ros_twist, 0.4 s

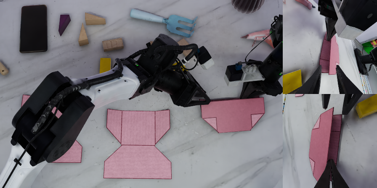R 329 -300 30, -35 40 -85, 94 21 -28, 0. L 321 -182 50, -20 -86 -47, -80 -14 59, 36. Camera -3 -1 850, 38 -2 -92, -1 -100 2

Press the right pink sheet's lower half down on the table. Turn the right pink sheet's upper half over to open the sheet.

right_twist: {linear: {x: 0.004, y: -0.007, z: -0.054}, angular: {x: 0.00, y: -0.01, z: -0.01}}
right_gripper: {position: 0.000}
left_twist: {linear: {x: 0.000, y: 0.003, z: -0.006}, angular: {x: -0.01, y: 0.00, z: 0.00}}
left_gripper: {position: 0.036}
